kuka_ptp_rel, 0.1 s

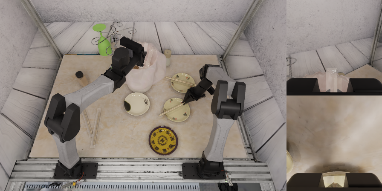R joints -6 129 96 -71 -20 53, 355 -249 37, -19 37 -91, -88 -48 -1, 6. L joints -32 112 88 21 0 0, 513 -21 271, 85 -53 -4, -53 -85 0, 12. Camera -82 -18 866, 51 0 -86, 0 -100 0

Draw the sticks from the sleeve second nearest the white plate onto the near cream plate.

R: PTP_REL {A1 0.02, A2 -0.08, A3 0.02, A4 -0.01, A5 0.05, A6 0.04}
R: GRIP(2.9)
L: PTP_REL {A1 0.01, A2 -0.02, A3 0.25, A4 -0.40, A5 -0.03, A6 0.03}
L: GRIP(27.1)
